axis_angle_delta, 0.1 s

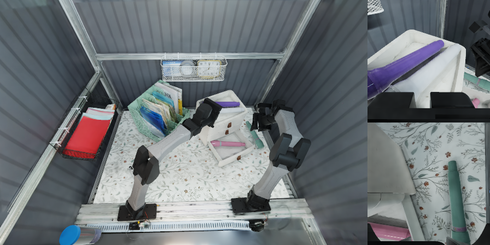R 397 -432 133, 43 18 -88, 1 -98 -20, 54. L 413 -147 253, 64 -69 -34, -74 -68 -1, 0. Camera -107 54 899, 62 -3 -79, -6 -100 -1

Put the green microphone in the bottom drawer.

right position: 0.9 -4.4 -5.3; rotation: -0.64 0.72 0.27 16.4; gripper: 5.4
left position: -0.2 0.4 -3.0; rotation: 0.65 0.75 0.10 4.0
